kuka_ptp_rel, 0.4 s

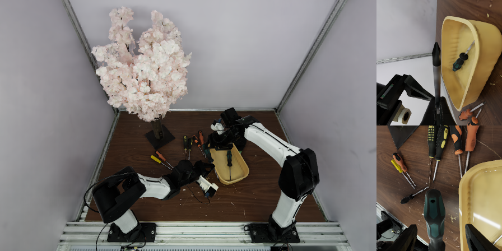R joints 26 105 90 -55 -25 21, 344 -55 159, 7 51 -86, 20 -85 -49, 62. L joints -51 93 31 48 8 97, 252 -46 134, 48 -84 -27, -7 26 -96, 5. Camera -116 65 881, 64 0 -77, 0 -100 0

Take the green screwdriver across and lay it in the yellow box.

R: PTP_REL {A1 0.83, A2 1.04, A3 -1.13, A4 2.57, A5 -0.06, A6 0.43}
R: GRIP(63.1)
L: GRIP(0.0)
